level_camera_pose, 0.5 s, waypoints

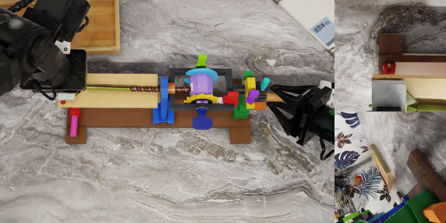R 226 755 326, -70 36 61, 0 86 -51, 33. L -163 697 330, 1 97 25, 100 -1 0, 21. Camera 834, 2 93 36, 100 -3 0
R557689332430536561500586449033 L459674333501597525600499500021

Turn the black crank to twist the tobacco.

R557689332429535561500586449023 L459677333500597524600500501000
